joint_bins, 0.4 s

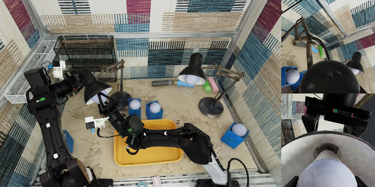R joints 72 125 92 67 22 -106, 266 245 361, 62 61 49, -37 -32 87, 65. L joints 29 71 82 -34 69 -39, 332 305 412, 74 -66 -16, -22 -45 86, 58. Camera -163 71 886, 65 0 -76, 1 -100 0

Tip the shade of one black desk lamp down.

125 129 135 118 123 132 166 128 128 128 129 128 127 110
